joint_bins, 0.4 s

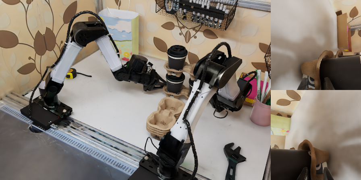R joints -10 124 64 10 -57 28, 465 -239 48, 49 77 -41, 6 -49 -87, 19. L joints -38 124 56 42 4 -70, 419 -24 49, 68 -59 -43, 10 -50 86, 20. Camera -533 -560 763, 66 49 -57, 60 -80 0

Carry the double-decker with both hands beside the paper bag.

128 129 130 125 126 127 34 128 128 128 128 128 128 34
